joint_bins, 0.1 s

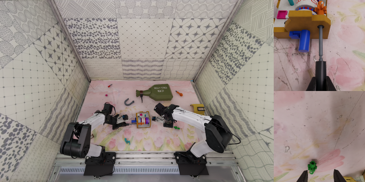R joints 41 89 57 -60 20 -38, 223 -185 73, 19 -27 -94, 95 -17 25, 38. L joints -9 81 35 -31 42 73, 215 155 55, 6 -71 -70, -100 -6 -1, 14. Camera -128 62 882, 63 0 -77, 0 -100 0

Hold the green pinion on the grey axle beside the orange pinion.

114 129 128 126 120 118 104 128 128 128 128 128 128 0
